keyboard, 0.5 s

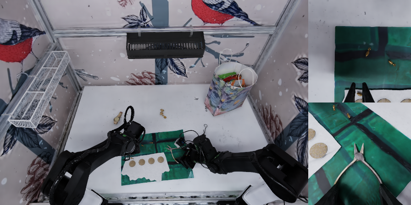R 127 868 373, -59 70 40, 56 1 83, 64. L -130 839 390, -7 94 34, 99 2 14, 12. Camera 886, -1 77 64, 100 1 0

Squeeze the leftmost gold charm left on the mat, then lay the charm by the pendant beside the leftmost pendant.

L> f5 w12 i7 e16 l1 z5
